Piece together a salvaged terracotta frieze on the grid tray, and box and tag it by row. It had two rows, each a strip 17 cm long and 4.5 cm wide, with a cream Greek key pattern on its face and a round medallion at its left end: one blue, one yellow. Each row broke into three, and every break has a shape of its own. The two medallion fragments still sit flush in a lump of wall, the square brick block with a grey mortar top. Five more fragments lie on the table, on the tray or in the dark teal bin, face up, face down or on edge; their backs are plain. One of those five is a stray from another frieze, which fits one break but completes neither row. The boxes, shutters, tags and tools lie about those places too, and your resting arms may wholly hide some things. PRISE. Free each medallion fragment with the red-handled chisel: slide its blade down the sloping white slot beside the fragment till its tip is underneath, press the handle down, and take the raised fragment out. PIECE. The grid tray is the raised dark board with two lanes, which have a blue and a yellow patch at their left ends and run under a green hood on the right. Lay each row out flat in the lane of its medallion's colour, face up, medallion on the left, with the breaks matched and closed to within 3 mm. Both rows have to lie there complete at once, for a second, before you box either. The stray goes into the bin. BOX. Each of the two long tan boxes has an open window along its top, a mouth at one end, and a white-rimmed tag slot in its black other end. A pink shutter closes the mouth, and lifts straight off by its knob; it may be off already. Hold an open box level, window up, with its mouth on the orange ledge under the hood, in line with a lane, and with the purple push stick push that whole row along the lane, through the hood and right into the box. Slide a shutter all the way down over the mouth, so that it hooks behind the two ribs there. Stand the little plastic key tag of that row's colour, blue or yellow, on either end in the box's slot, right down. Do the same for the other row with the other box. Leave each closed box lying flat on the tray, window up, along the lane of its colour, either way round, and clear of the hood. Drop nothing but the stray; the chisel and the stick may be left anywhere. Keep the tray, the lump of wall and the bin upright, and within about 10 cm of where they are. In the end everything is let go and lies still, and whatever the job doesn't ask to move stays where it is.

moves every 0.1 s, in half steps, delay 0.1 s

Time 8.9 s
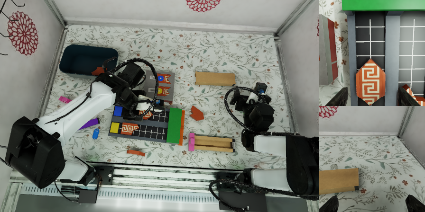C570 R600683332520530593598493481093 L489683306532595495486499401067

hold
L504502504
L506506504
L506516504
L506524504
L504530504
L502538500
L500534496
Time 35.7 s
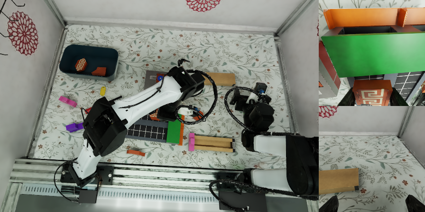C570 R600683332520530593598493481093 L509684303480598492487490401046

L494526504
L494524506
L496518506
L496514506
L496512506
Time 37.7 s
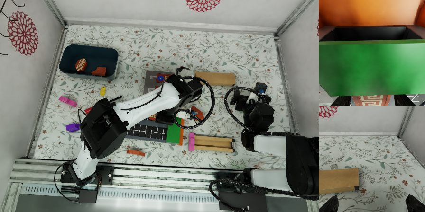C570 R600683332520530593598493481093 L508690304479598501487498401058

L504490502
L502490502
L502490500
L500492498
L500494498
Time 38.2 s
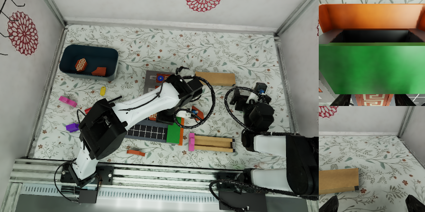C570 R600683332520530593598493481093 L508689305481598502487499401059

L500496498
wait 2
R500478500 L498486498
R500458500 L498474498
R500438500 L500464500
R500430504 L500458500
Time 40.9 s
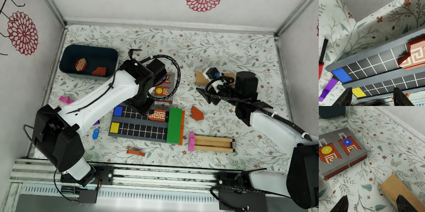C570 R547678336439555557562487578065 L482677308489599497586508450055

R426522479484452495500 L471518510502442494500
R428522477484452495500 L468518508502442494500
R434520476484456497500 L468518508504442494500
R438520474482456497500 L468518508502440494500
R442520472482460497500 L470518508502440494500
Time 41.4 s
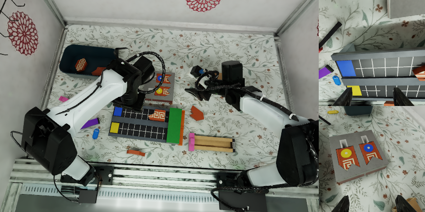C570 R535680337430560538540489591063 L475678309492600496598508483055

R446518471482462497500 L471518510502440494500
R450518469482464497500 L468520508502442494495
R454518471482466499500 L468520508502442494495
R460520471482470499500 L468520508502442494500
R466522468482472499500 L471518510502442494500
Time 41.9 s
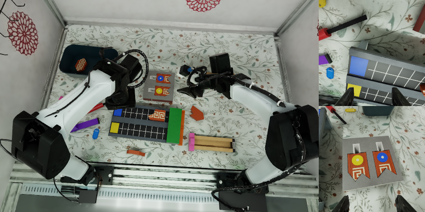C570 R526682337426564523523492597063 L468680310495600496598506518051

R470524468484476499500 L469520510502442494500
R474524470484478501500 L469520510502442494500
R482518471486484503500 L468520508500442494500
R486512475486488503500 L468518508500442494500
R490506477488490503500 L468518508500442494500
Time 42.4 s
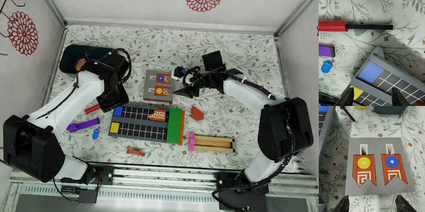C570 R523685336426566515515494599063 L461681311498600497586503551051

R491504479488492503500 L468520506500442494500
R491504479488492505500 L468520506499442492500
R490506477488492505500 L468520506499442492500
R493506480490494503500 L468520506499442492500
R495504486492496503500 L468520506500444494500
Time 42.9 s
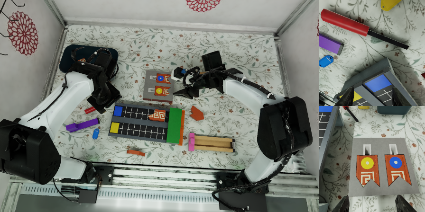C570 R523685334425565511512498599063 L454683312501600498563501577051

R495500492 L468520506500444494495
L468520508500444494495
L468522508497442492500
L468526506497442492500
L468530506497442492500
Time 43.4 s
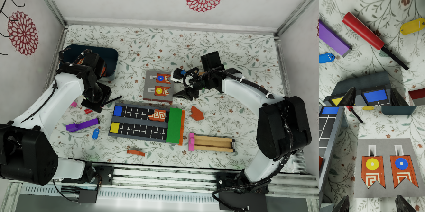C570 R522685333424565508511500599063 L447684314503600500533499594046

L468532504497444492500
L468532506499444492500
L468532508499444492500
L468532508499442492500
L469532510499442492500
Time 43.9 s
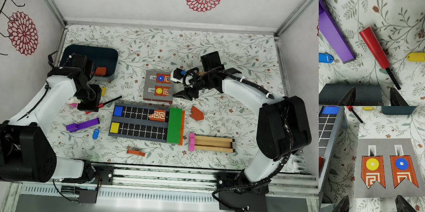C570 R522685333424565508511500599063 L440688315505600502500498600046

L470536508499446492500
L474536506497452492500
L482534503497462492500
L488532503495470492500
L490534501495474492500
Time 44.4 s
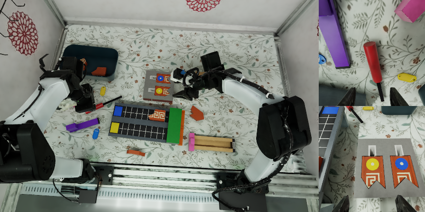C570 R522685333424565508511500599063 L435691316506600506472496596046

L490536501493476492500
L494536496493482492500
L494538496491484493500
L494540494491484493500
L494538496492484495500
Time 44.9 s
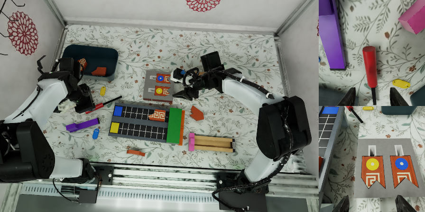C570 R522685333424565508511500599063 L433692317506600507463496593046

L498534494492488495500
L500530494494492494500
L499528492494496494500
L499528492492496495500
L501526492492496495500
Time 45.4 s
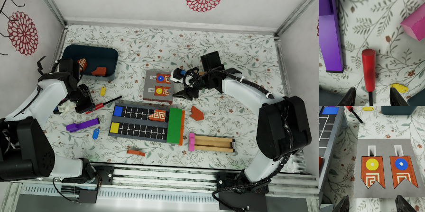C570 R522685333424565509511500599063 L432694317507600507458496591046

L501522492494498496500
L502514494
L502504498
hold
hold
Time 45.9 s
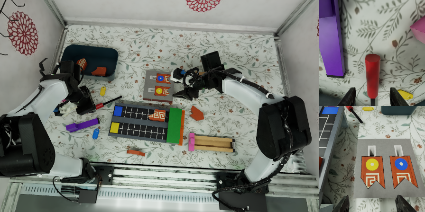C570 R522685333424565509511500599063 L433697316508600505457499590046

hold
L502510500
L504520502
L504528500
L504532500
L504530502
L504530506500502502500
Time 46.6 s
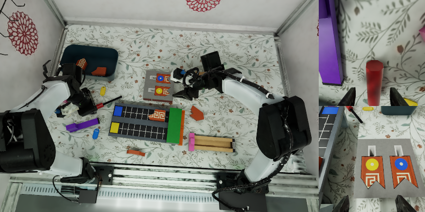C570 R522685333424565509511500599063 L433702316508600504457500590046

L504520506
L504510506
L504502502
hold
hold
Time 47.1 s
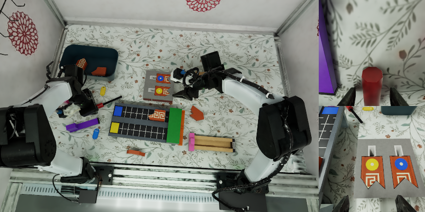C570 R522685333424565509511500599063 L433704317508600504456500590046

L504500498
L502500498500502502479
L500500498500500502479
L500500500500500502470
L500498502500500502481
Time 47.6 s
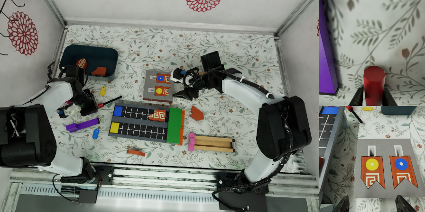C570 R522685333424565509511500599063 L433704316508600503457500590020

L500498502502500502488
L500498502502500500488
L500498502502500500488
hold
L500486502
L500474502
L500462502
L500450502
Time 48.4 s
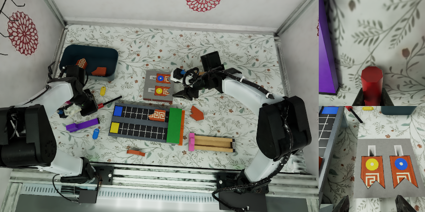C570 R522685333424565509511500599063 L433704316508600503457501590020

L511432511505506508490
L521420519507512514490
L540416525510520523490
L546418527512524531490
L546428527512526537490
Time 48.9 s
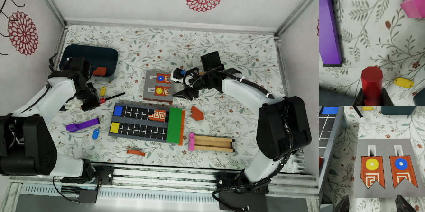C570 R522685333424565509511500599063 L440692320499600509468492595020

L542434527513524541490
L536438532515522541490
L534442534515522543490
L530450534515522543490
L528456534513522543490
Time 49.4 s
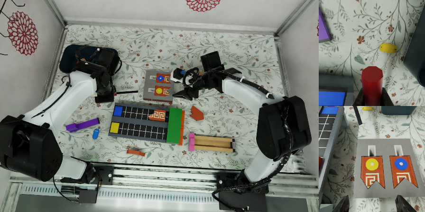C570 R522685333424565509511500599063 L453681326480596521492477597020

L526458532513520541490
L524456535513520539490
L522458535512518537490
L520460533512518537490
L518464531512518537490
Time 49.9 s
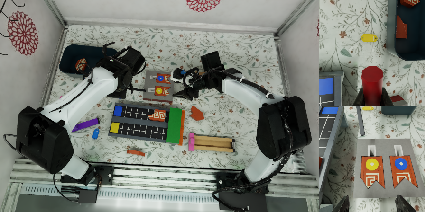C570 R522685333424565509511500599063 L462675331467589532511470595019

L518466529512520535490
L506472524508514528490
L506474524508514526490
L506476526508512526490
L506480524508512524490
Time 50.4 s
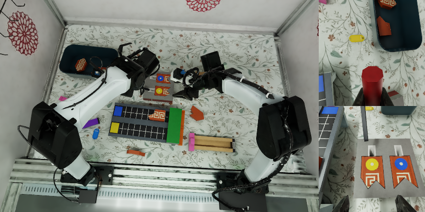C570 R522685333424565509511500599063 L467672334458581541525467591019

L509484521506512524490
L505486520505512522490
L506486524505512522490
L503486520505510518490
L503488522507508516490
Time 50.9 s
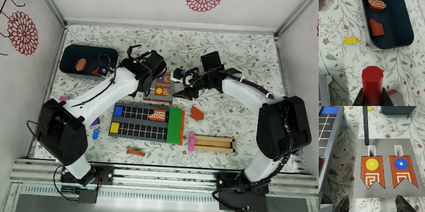C570 R522685333424565509511500599063 L470672336454577545533468589019

L505492522507508516490
L506494524507508514490
L503494522507506512490
L499492520505504510490
L497490516505504510490
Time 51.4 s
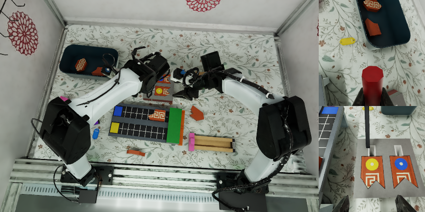C570 R522685333424565509511500599063 L471672337453574547537468587019

L497490516505504510490
L497490514505504508490
L497490514503502508490
L497492512502502506490
L499494510
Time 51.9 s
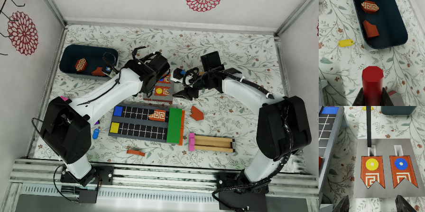C570 R522685333424565509511500599063 L471671338452573549539467586019

L496494504
L498496502
hold
hold
hold
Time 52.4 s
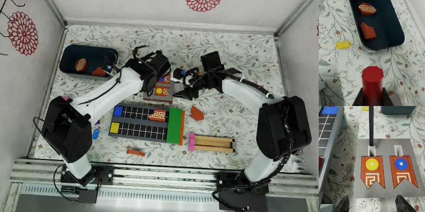C570 R522685333424565509511500599063 L471671339451572550540467586019

hold
R518500501 L500508498
R536500500 L500512496
R548500497 L500518496500500502490
R554500493 L500522496
R537498486 L502530496
R519492483 L506534498
R505486484500494504500 L512536497
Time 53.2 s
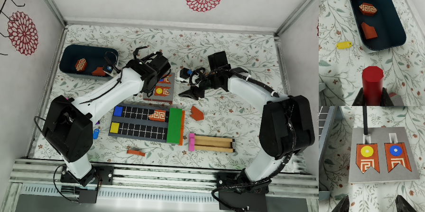C570 R530687334426567510513500599063 L471673339450571549540468586020

R501484486500496504500 L518536497
R499484486500496506500 L520536495
R501484486500496506500 L520536495
R499482488500496506500 L520538495498496498490
R500482494 L518538495
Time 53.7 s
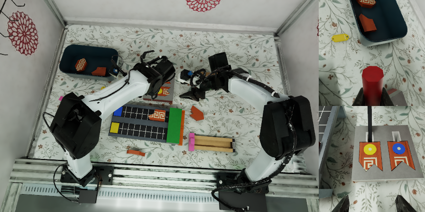C570 R530687333426566509512500599063 L476677339451571551541467585020

R500488498 L506538496497496482490
R500496500 L494540496496496468490
L486542497493496454490
L480540499493498448490
L484542501491500447490
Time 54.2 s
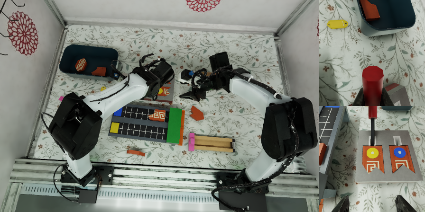C570 R529685332424565508511500599063 L477684339463579549534462586020

L486542501492502444490
L490540501493502448490
L492538499493502452490
L496534498493502460490
L498530498496502464490
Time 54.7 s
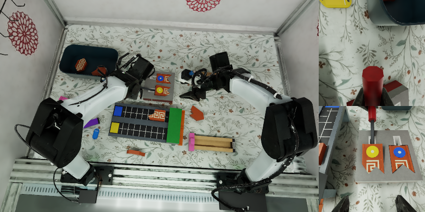C570 R529685332424565508511500599063 L474690339488588545521458588020

L498528498496502466490
L500528496496502468490
L500526496496502468490
L502520496498502476490
L502516496499502484490
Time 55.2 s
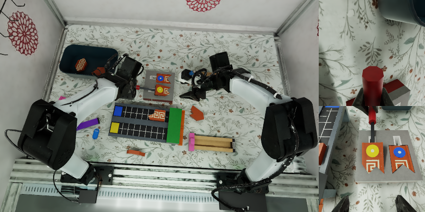C570 R529685332424565508511500599063 L474693339503590543514457589020

L502510496499502492490
L502508494500502494490
L502508494500502494490
L502508494500502494490
L499508492
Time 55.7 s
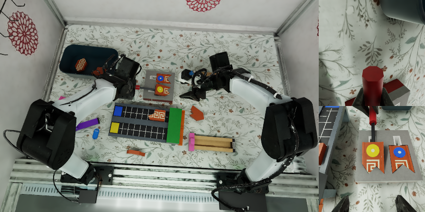C570 R529685332424565508511500599063 L474694339505590544513456589020

L499506492
L499504492
L499504492
L499504492
L499504492
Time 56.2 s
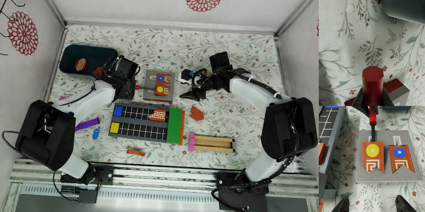C570 R529685332424565508511500599063 L474694339507589544513455589020

L499504492
L499504492
L499504492
L500504494
L500504494
L500502494
L500502494
L500502496
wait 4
R480504501
R458506503500498500500
R444510506
R434514508
R435512516
R439508522504502498500
